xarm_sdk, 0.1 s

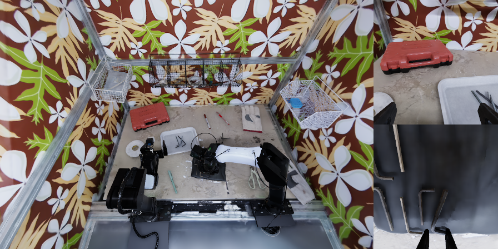R 188 -4 36, 0 0 -100, -18 -98 0, 16. L 345 290 125, 98 1 -18, 2 -100 3, 94. Camera -118 114 892, 61 -1 -79, -5 -100 -2
right.set_servo_cartesian([188.2, -3.7, 36.4, 179.9, -0.1, -10.6])
right.set_gripper_position(145)
left.set_servo_cartesian([344.8, 289.6, 125.0, 170.8, -79.6, 10.1])
left.set_gripper_position(850)

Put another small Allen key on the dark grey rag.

right.set_servo_cartesian([200.4, -6.3, 76.0, 184.8, -1.9, -13.8])
right.set_gripper_position(148)
left.set_servo_cartesian([344.9, 289.5, 125.3, 171.2, -79.6, 9.8])
